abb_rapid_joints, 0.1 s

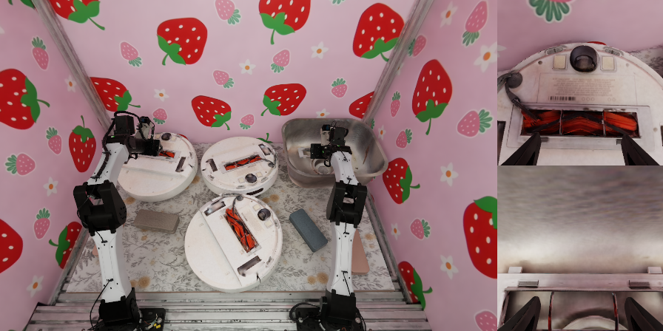R joints -9 155 142 -32 -8 -8, 675 -396 63, 71 2 -70, 2 -100 -1, 81. L joints 7 136 128 -41 12 13, 614 353 147, 67 -13 -74, -18 -98 1, 78. Camera -132 -45 908, 65 -1 -76, -1 -100 1
T_ROB_R: MoveAbsJ [-8.7,154.9,142.2,-32.5,-7.7,-7.9], vmax, fine, tool0;
T_ROB_R: g_MoveTo 81.5;
T_ROB_L: MoveAbsJ [7.3,135.9,128.5,-41.1,12.4,13.2], vmax, fine, tool0;
T_ROB_L: g_MoveTo 78.0;

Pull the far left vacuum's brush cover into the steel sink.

T_ROB_R: MoveAbsJ [-8.7,151.8,144.6,-34.9,-7.7,-7.9], vmax, fine, tool0;
T_ROB_L: g_MoveTo 79.0;
